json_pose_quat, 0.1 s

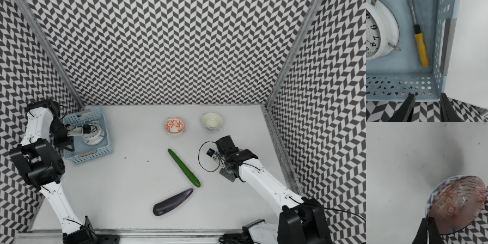R 269 -263 107, 37 -21 -91, 71 -57 42, 4. L 376 465 126, -3 -1 -100, -93 -37 3, 31. Camera -110 -52 895, 63 0 -78, -1 -100 -1
{"right": {"position": [0.269, -0.263, 0.107], "rotation": [0.179, 0.876, 0.430, 0.120], "gripper": 0.004}, "left": {"position": [0.376, 0.465, 0.126], "rotation": [0.012, 0.828, -0.561, -0.010], "gripper": 0.031}}

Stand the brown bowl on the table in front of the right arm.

{"right": {"position": [0.259, -0.267, 0.065], "rotation": [0.174, 0.878, 0.435, 0.100], "gripper": 0.000}, "left": {"gripper": 0.032}}
